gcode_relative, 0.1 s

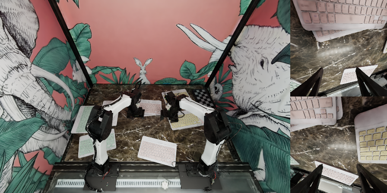R 302 -102 79, -5 26 -97, -8 -96 -25, 80. L 319 103 83, -4 -24 -97, -8 -97 24, 78. Camera -132 60 869, 64 -1 -77, 0 -100 1

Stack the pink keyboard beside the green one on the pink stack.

T1 G91 G1 X-16.4 Y-3.0 Z-1.5 A-0.5 B0.1 C-0.7 S80.0
T2 G91 G1 X-11.9 Y-2.3 Z-0.5 A0.0 B0.0 C-0.6 S77.7
